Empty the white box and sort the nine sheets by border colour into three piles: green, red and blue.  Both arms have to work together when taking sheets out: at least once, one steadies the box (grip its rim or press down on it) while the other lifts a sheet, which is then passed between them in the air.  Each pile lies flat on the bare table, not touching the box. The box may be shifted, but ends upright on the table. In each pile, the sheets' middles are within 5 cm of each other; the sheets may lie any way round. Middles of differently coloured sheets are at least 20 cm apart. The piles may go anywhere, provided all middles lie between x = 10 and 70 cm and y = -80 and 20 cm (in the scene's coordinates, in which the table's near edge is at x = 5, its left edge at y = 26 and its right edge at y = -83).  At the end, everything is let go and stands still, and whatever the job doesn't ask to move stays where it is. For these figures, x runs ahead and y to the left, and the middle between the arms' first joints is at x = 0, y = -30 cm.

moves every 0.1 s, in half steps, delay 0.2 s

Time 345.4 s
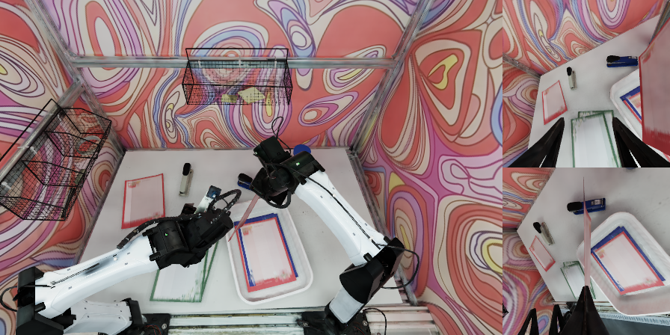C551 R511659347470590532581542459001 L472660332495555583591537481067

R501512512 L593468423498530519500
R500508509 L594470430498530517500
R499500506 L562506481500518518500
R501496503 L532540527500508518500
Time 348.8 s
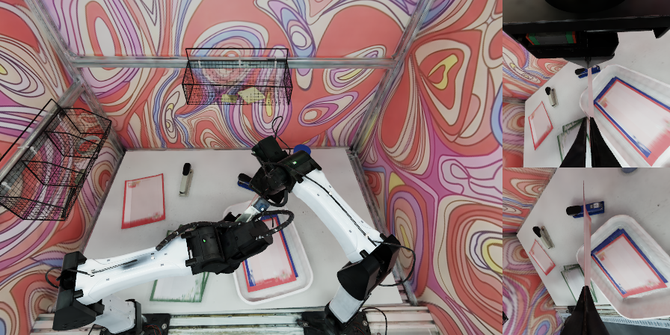C551 R511660349472590533580541457001 L500659328514557581579543456005

L496494500500500500495
L496494500500500500495
R504502497 L496494500
R504502497 L496494500
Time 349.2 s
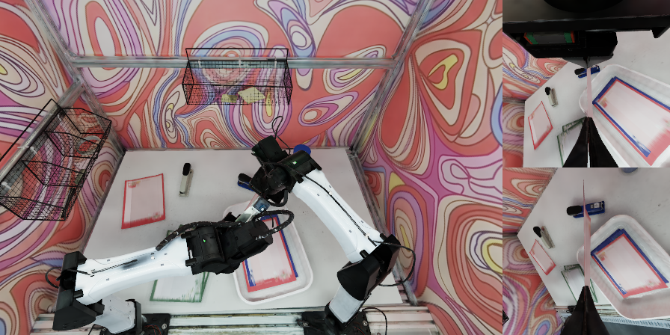C551 R511660349472590533580541457001 L500659328514557581579543456002

R504502497 L497494501
R504502497 L497496501
R504502497 L497496501
R504504497 L497496501
R504504497 L497496501
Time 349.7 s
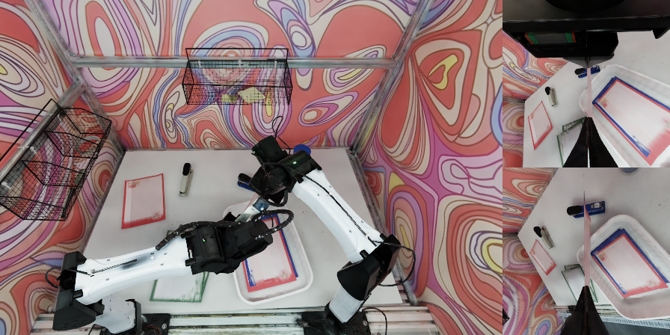C551 R511660349472590533580541456001 L500659328514558581579543456001

R504504497 L497496501
R504504497
R505504498
R505504498
R504504497
R504504497
R504502497
R504502497
R503502499
hold
R504500502501500498514
R504500502501500498510
R504496502500502500523
R502490505501502503515 L504500502501496494500
R521460512503500504530 L504500502501496494500
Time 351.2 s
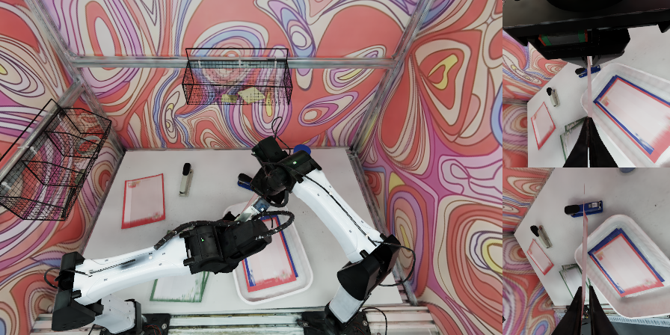C551 R512660348473591532581539457014 L499659327514558580577545454001

R537428520503498504522 L506502501502496492500
R538468503502478492518 L473504509501490494500
R526530475497458479508 L440506518499484493500
R512598444489440463508 L388512528500474496500
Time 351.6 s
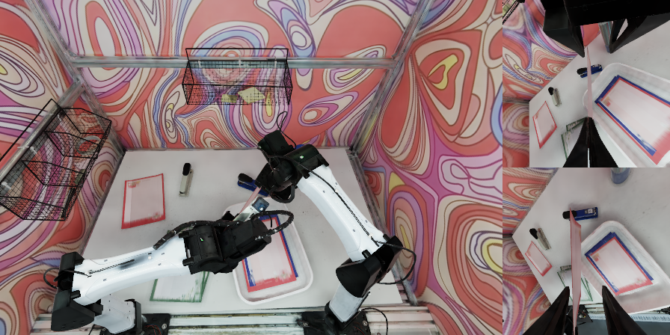C551 R518655350476591534582537457048 L498658328512557581578545456001

R501608438494432462505 L356516535498466499500
R495594446502430468507 L342522537497464501500
R494584457510430471505 L342526537496464503500
R492580467510432474506 L343538535496466505500
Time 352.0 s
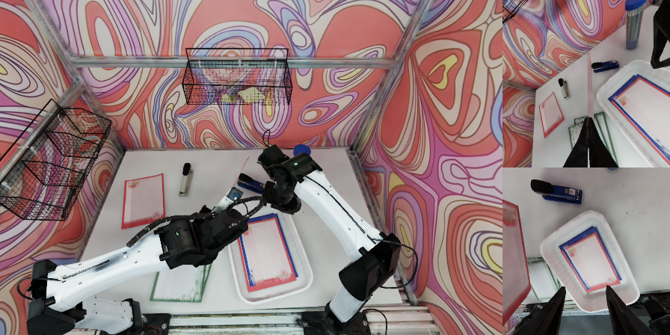C551 R524672340492598517597512479058 L479656333502555583585542470001

R489582472510436474500 L347540535493468505500
R485562486511450483500 L355544536493470505500
R482540496512462493500 L364546538492474503500
R479510512513480504500 L370552539493478501500
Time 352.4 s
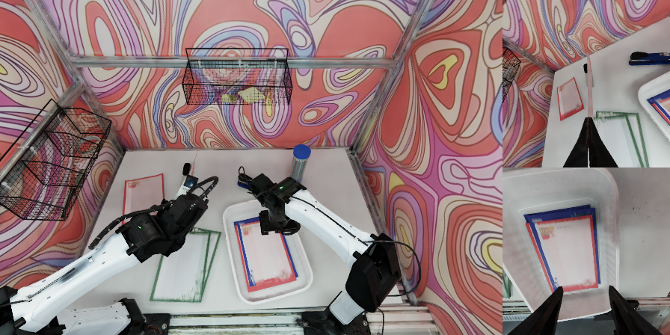C551 R527688329508599512598491515065 L449658340479554581590543495001

R477496515513490511500 L372552544494480499500
R477488515512498512500 L374550548495482497500
R477488511509500513500 L378546554495484497500
R478490509507502512500 L381546558497486496500
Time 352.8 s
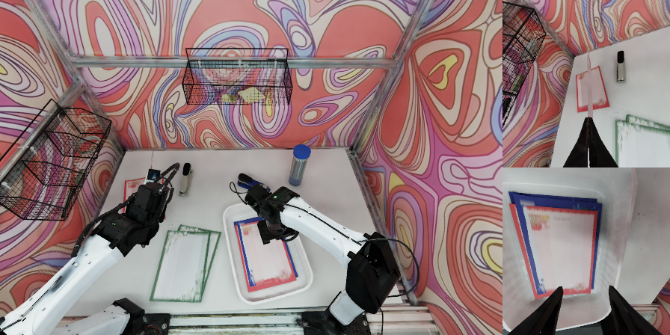C551 R527693329512598514595484528065 L420663344459555573588544517001

R477490506506502514500 L381550562497486496500
R479492506505502512500 L416582559497494496500
R484494501502502510500 L453606555497502496500
R489500499499502506500 L519616552500510496500
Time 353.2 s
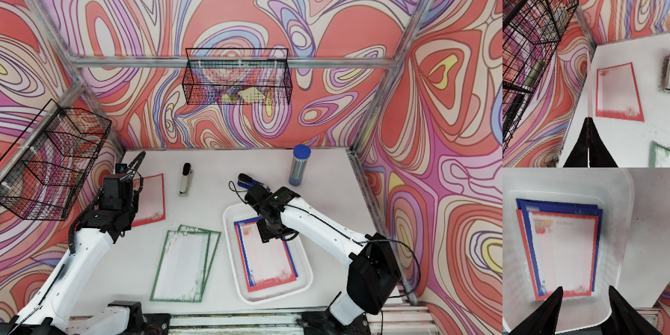C551 R526692330510598517595485529065 L394667349444556562583544535001

R494502499 L560610554502514496500
L592594558506512496500
L603588559509508495500
L594592550509502495500
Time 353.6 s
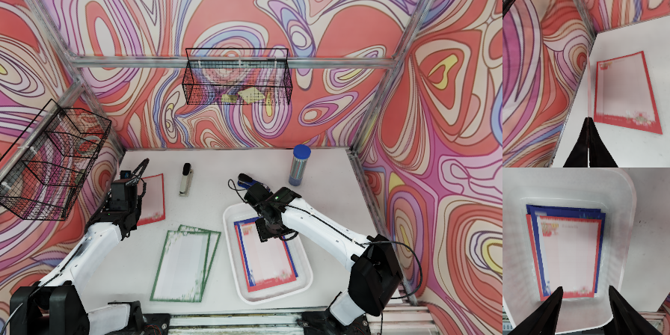C551 R524691330507598518595488528065 L393684354445558559583546532001

L579600539509498495500
L566610528506496496500
L562614524506496496500
L552598521506498496500
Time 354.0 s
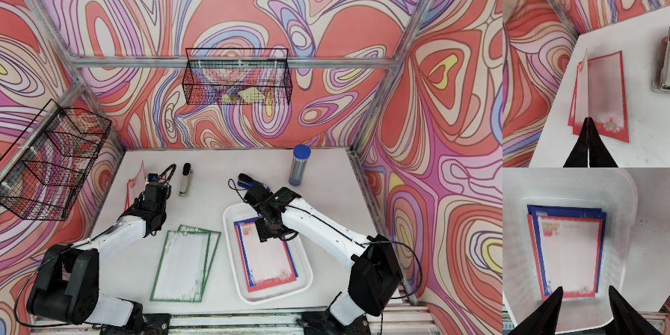C551 R524691330506598518595489528065 L408697362447558562584545530001

L544582515506498496500
L527550509506500496500
L519534502
L512524499
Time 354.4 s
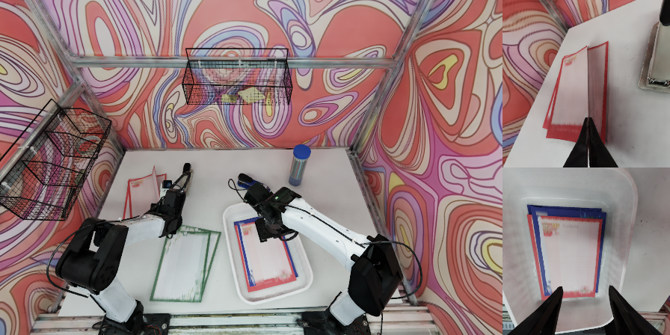C551 R524691330506598518595489528065 L415710365445557562583545532001

L512528495
L511530492495504497500
L512532490494504499500
L510530489494504499500
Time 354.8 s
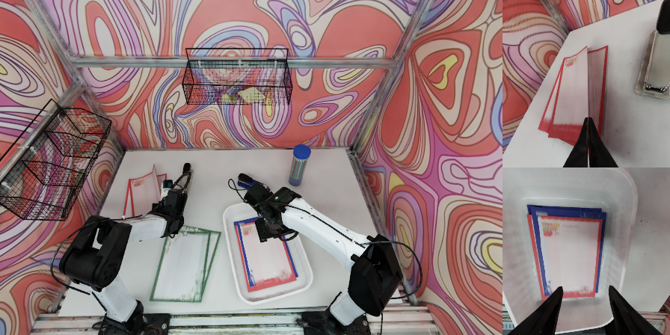C551 R524691330506598518595489528065 L415710367445555563583543535001

L508524493494504499500
L504512497
L504508497
L504508497
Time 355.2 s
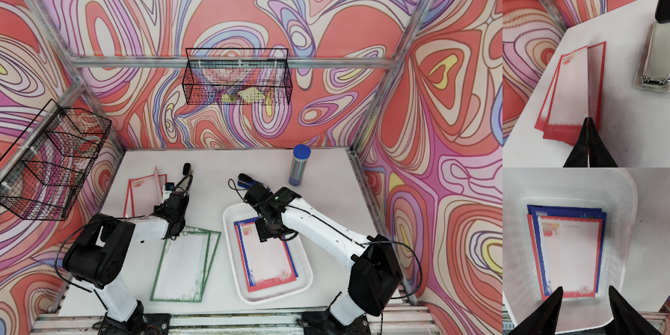C551 R524691330506598518595489528065 L416713366446555563583544534001

L504508497
L504508497
L504506497
L504506497
L502506496
L502506496
L502506496
L501504498
L499504497
L499504497
L501504498
L499504497
L499504497
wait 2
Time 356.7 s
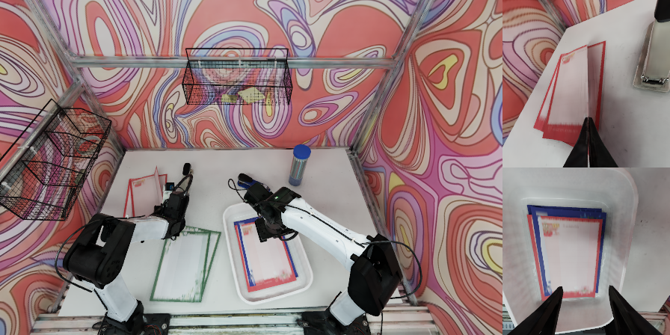C551 R524692330506598518595489528065 L417713366446556563584543533001

hold
hold
R511532505500504500500 L500498500500500500515
R521566512500508500500 L502496501500500500515
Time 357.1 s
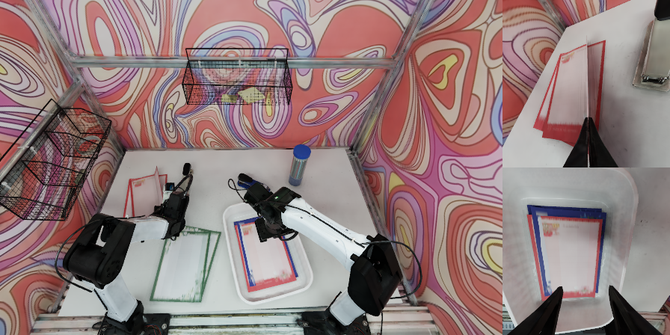C551 R524692330506598518595489528065 L417713366446556563584544533001

R522612513500508500505 L505482503502498501540
R520636514502508501505 L505458512508496502529
R503608517505502504500 L506428519513496500532
R490570520508500506500 L507402528519494498518
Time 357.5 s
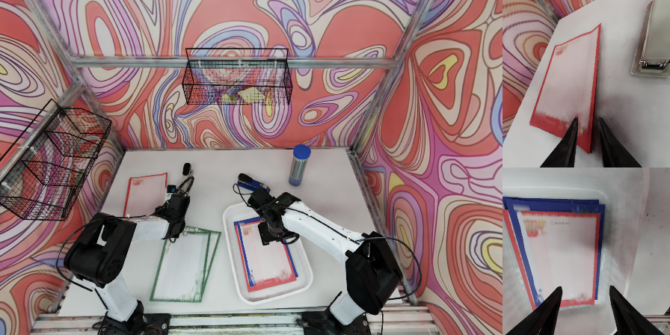C551 R528702330509598515596487524068 L417717363448561560585546527036

R485536522511500510500 L504358529523492498514
R489530514508500506500 L499326524525492499506
R498534504 L497340521523492498505
R502536501 L490368511520492501500
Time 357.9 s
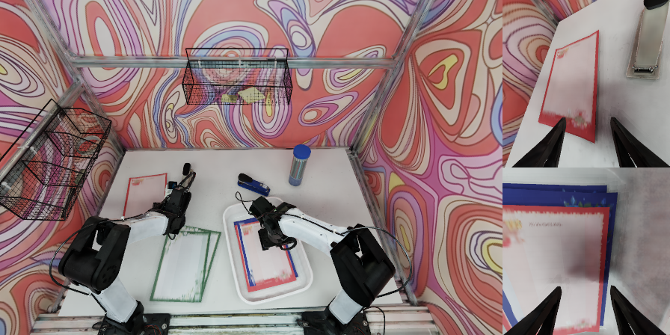C551 R528713332508598517597488523069 L419709364448562559585546525063

R504526497 L489418504514492503500
R504518497 L488448503513492502500
R504512497 L489450508517492502500
R507512495 L492444516522492500500
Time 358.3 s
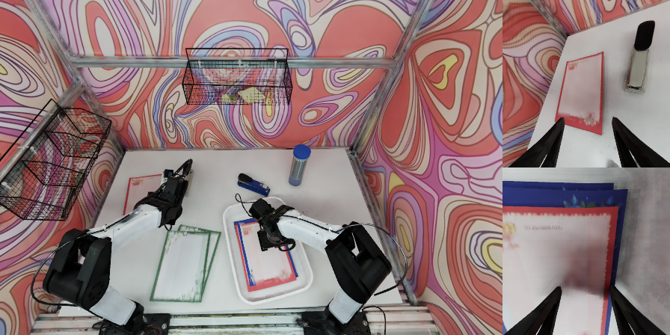C551 R527717332507598518597489523069 L419696365449562559585546526066

R508512493 L493442519523492498500
R508512493 L493442519525492499500
R508512493 L493444519523492498500
R508510493 L494454517521492499500
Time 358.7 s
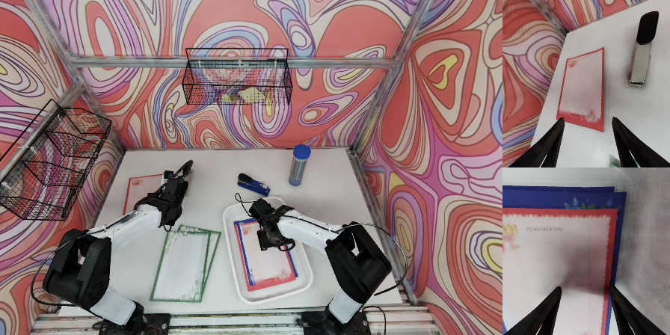C551 R527717333507598519597489523069 L419696364448563559585546525066

R508510493 L494470513513494500500
R508510493 L496490507506496501500
R508510493 L497500501
R508510493
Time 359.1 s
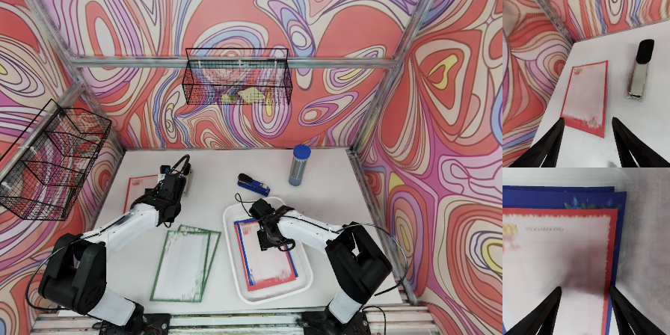C551 R527717333506598519597489523069 L419690366447557563584543532066

R508510493 L500504500
R508510493 L501504498
R508510493 L501504498
R508510493 L500504500
R508510493 L500504500
R508510493 L501504498
R508510493 L501504498
R508510493 L501504498
R508512493495498506500
R510516494493498514500 L500504500
R508520493492498521500
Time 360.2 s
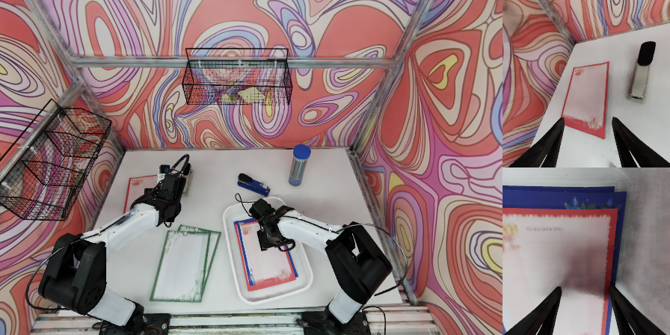C551 R527717333506598519597490523069 L418689366446557563584543533066

R508524493490498524500
R507522490492498516500
R505518489492498507500
R503516488494498499500
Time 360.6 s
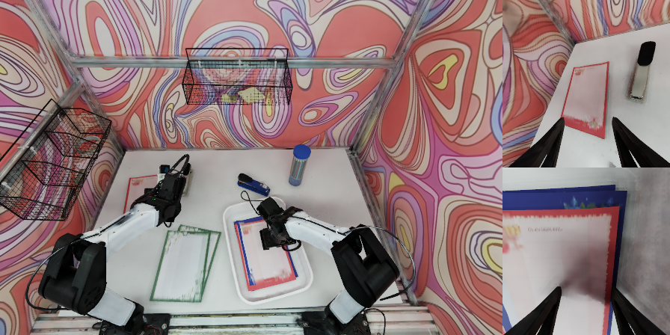C551 R527718333494598517597502523069 L418689366446557563584543533066

R502516487495498497500
R500516487495498497509
R497516488495498497509
R495516487495498497512
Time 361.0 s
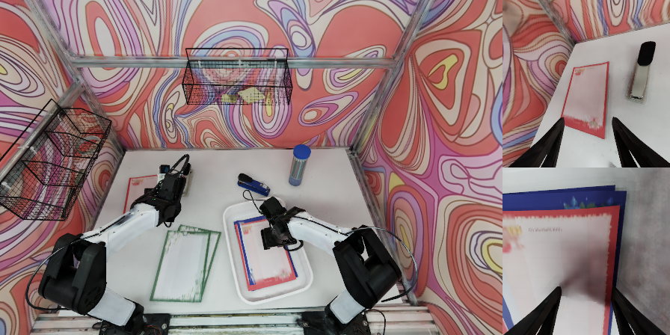C551 R527718333492598517597504522071 L418689366446557563584543533066

R494516484493498496507
R495514482493498496511
R495514482493498496508
R497514483491498496500
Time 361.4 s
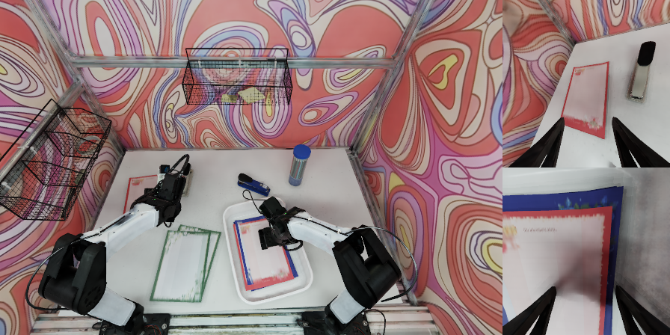C551 R527718334492598518597504523085 L418689366446557563584543533066

R498514481492500494500
R500514482492500494500
R500514482492500494500
R503512484492498494500
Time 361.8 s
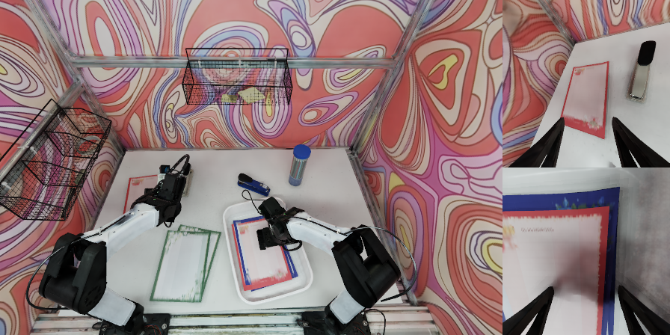C551 R526718334491598518597504523090 L418690366446557562584543533066

R504512487494498495500
R505512485494500495500
R505512485494500495500
R505512485494500495500
R506512487494498495500
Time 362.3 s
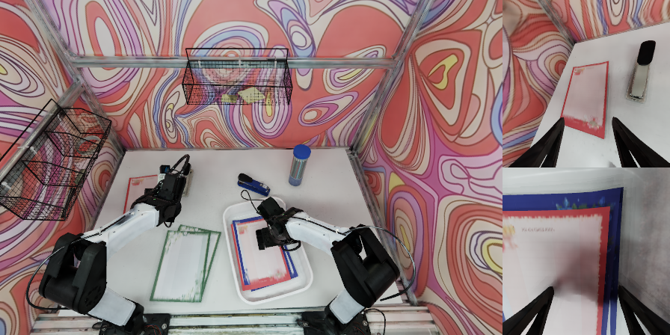C551 R525718334491598518597504523090 L418690366447557562584543532066

R507512486494498495500
R506512487494498495500
R506512487493498496500
R507512486494498495500
R503478486494498495492 L533500487496500494500
R501444485493498496492 L565502476493500488500
R506394487488496492475 L611502460486500478500
R509348500488494492479 L635506446483496472500
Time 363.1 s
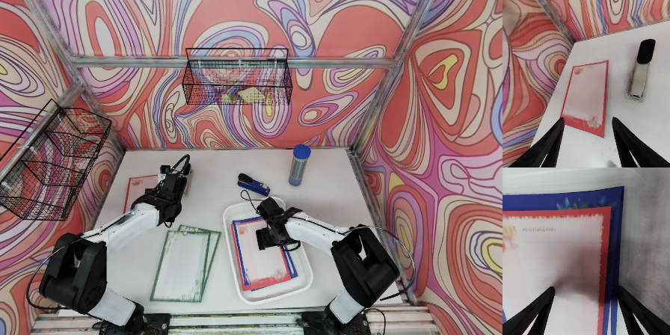C551 R526718333493598516597503523085 L420690366447558562585543531066

R542338514487492494469 L642514431478492467505
R586356511482492491479 L640520419472488466505
R640412506478494489477 L633524414469486467505
R658446504479492492487 L631522415468484469500
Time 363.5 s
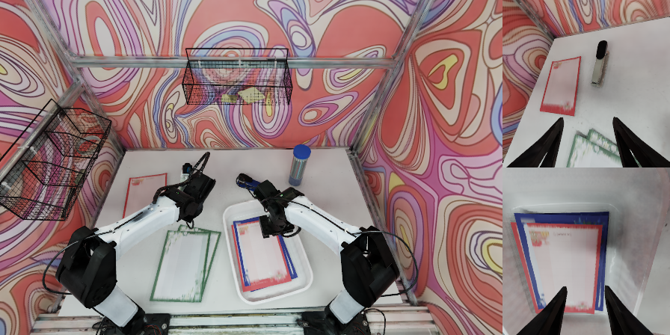C551 R526699336496599512597501525048 L445688362460568561592532525069

R654466508483488498482 L631520413468484469500
R640466519489484504488 L631518415468486469500
R599466521497482505490 L631518415468486469500
R565472518501482507500 L632518417469488472500
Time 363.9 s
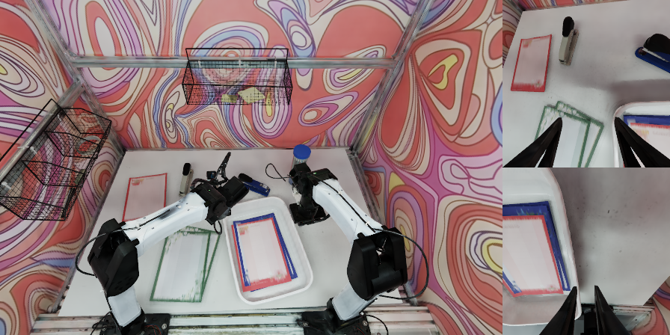C551 R553693340504600499598497520023 L471689352473581551596518523072

R525480508501482507500 L633518418469488472506
R504480506504486506500 L635518419468488473506
R495478506505492507500 L630516421468490473500
R494478508505496507500 L626514424468490475500
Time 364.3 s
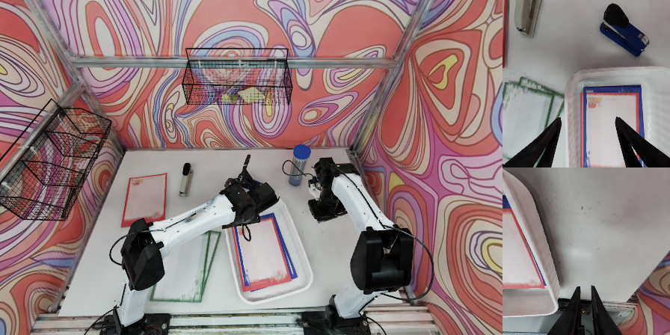C551 R565692342504600496597497525016 L497690343489590541597502523076

R494478508505498507500 L590516435473490482500
R494480508505498507500 L559516447476492490500
R493484505506498505500 L517516461482492500500
R496490503 L498512477487494505500
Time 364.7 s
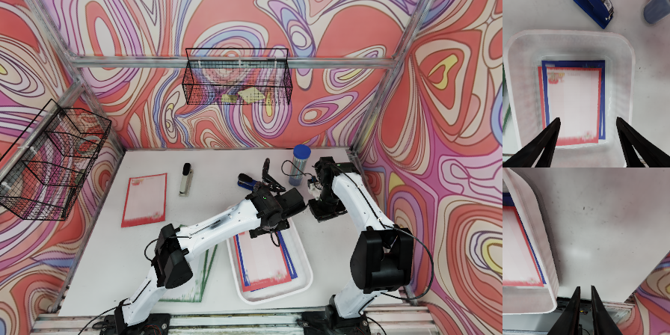C551 R565691342503600497596498527016 L520691334504595531596488524078

R498492499 L486512482492496507500
R500492500 L487512485495496506500
R502492501 L488512488495498506500
R502492501 L488514488495498506500
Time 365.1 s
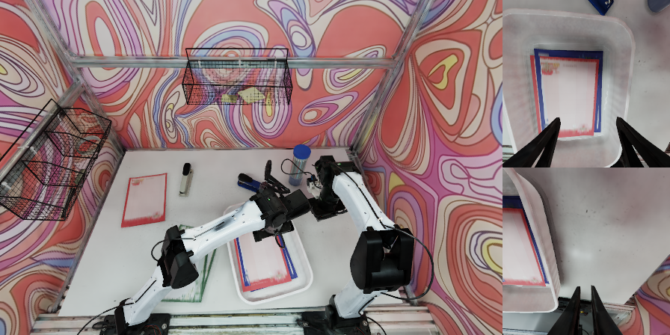C551 R564690342501600497596500528016 L522691332505596527596488527078

R502492501 L490512488495498506500
R500496500 L491510491497498505500
L496506494
L497506496
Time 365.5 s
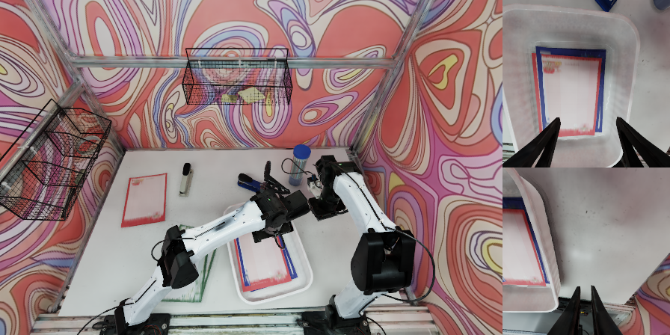C551 R564690342501600499596500528016 L521692331504597526595489528078

hold
hold
L501498503
L503498504
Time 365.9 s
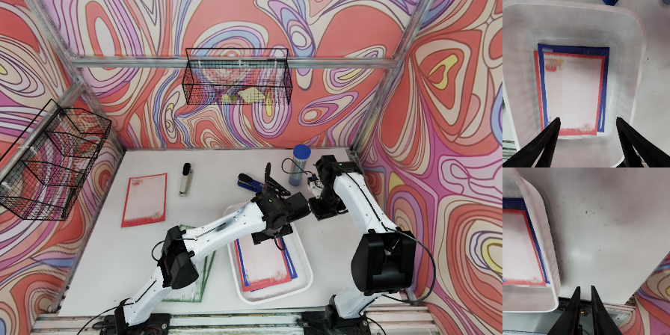C551 R564689342501600499596500528016 L521693330502597525595491528078

L503496504
L503496504
L503496504
L503496504
L501498503
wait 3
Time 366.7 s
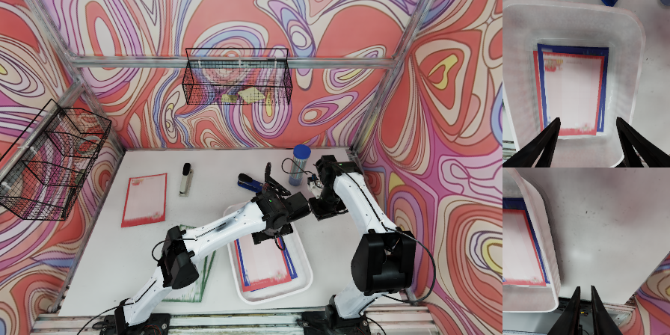C551 R564689342501600499596500528016 L521692330502597525595490528078

L507534495500506500500
L512566488500512500500
L514606485500514500500
L523606489504514491500
L530564501508512484500
L535522510510508480500
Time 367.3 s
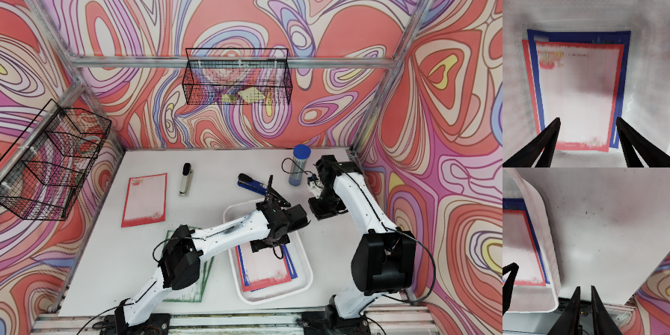C551 R564689343501600499596500528016 L519709327495598521597500526078

L535494515511506478500
L526496510508504484500
L513502504505504489500
L512512503504504491500
